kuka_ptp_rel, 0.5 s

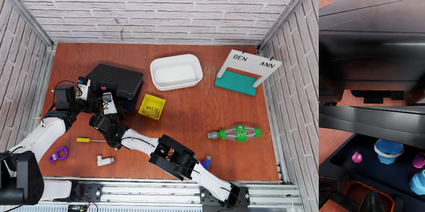R joints 63 144 104 6 45 28, 389 193 54, 89 20 -42, 20 -98 -4, 0. L joints 2 92 47 -6 8 9, 401 287 75, 63 -13 -77, -20 -98 1, 88. Camera 67 -30 911, 34 0 -94, 2 -100 1

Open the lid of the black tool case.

R: PTP_REL {A1 0.10, A2 0.00, A3 0.01, A4 -0.08, A5 0.08, A6 0.09}
L: PTP_REL {A1 7.57, A2 3.38, A3 -4.58, A4 20.58, A5 8.63, A6 0.48}
L: GRIP(88.6)
